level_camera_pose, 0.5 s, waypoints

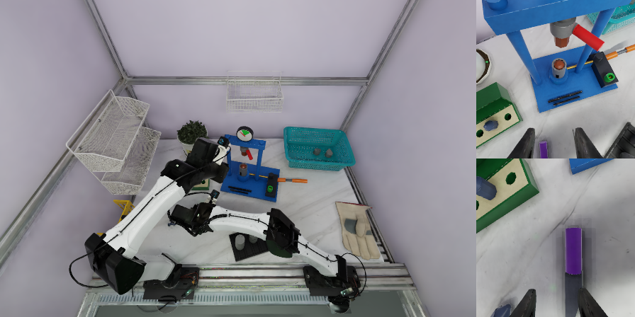R -144 803 351, -9 81 58, 88 34 -34, 40. L -57 597 443, 35 71 61, 86 0 -50, 36. Camera 869, 0 77 63, 100 0 0
R464701338491581558588534466040 L486649361535571561586500450036

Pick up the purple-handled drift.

R467701338497581559589529465040 L486649361536571561586500449036
